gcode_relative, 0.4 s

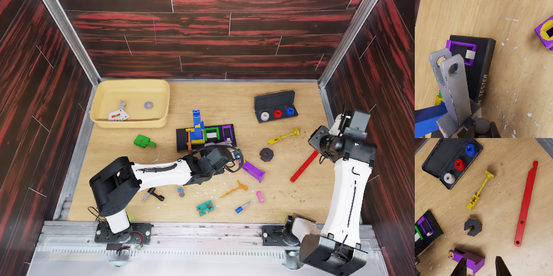R 261 -360 259, 57 1 -82, -50 -79 -36, 26. L 286 -39 95, 68 -25 -69, -73 -33 -60, 14. Camera -137 -15 981, 49 2 -87, 2 -100 -1

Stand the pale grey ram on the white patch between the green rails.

T1 G91 G1 X0.0 Y0.0 Z0.0 A0.0 B0.0 C0.0 S25.8
T2 G91 G1 X28.7 Y1.2 Z10.1 A-15.4 B1.3 C3.7 S0.0
